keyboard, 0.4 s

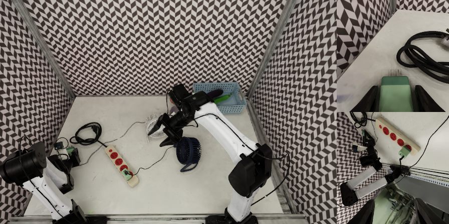R -52 607 369, -71 67 -20, 68 60 -42, 60. L -516 854 439, -29 40 87, 95 1 31, 55. Camera 875, -1 77 64, 100 1 0

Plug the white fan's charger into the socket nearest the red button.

L> f1
